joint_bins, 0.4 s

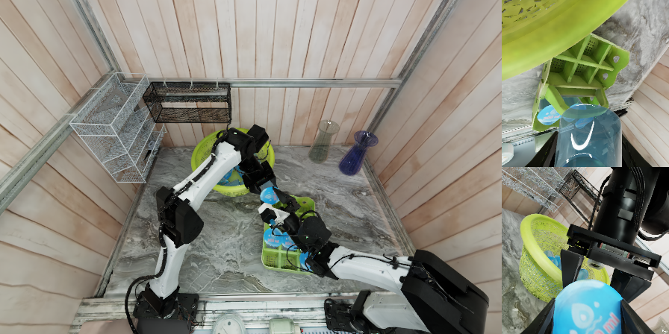R joints 50 83 28 58 13 -45, 295 -13 230, 80 60 5, 41 -60 69, 57. L joints -33 126 132 -84 30 -56, 340 -12 206, -12 -51 -85, 37 -82 44, 50. Camera -51 28 799, 63 4 -77, 6 -100 0

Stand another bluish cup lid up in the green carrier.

128 128 128 128 128 127 43 128 128 128 128 128 128 208
